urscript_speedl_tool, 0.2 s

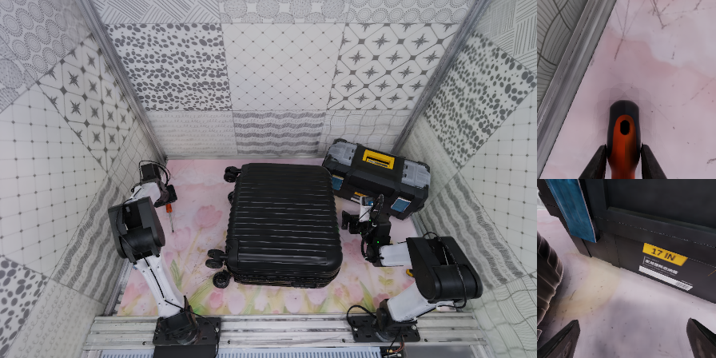R 348 829 490, -2 46 89, 100 1 2, 92. L -427 852 571, -18 89 42, 92 0 39, 27. Camera 895, 0 78 62, 100 0 0

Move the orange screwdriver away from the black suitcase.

speedl(in_tool([0.000, 0.000, 0.000, 0.00, 0.00, 0.00]), a=5) # right
rq_move(0) # right
speedl(in_tool([0.003, 0.000, -0.002, 0.00, 0.00, 0.00]), a=5) # left
rq_move(255) # left
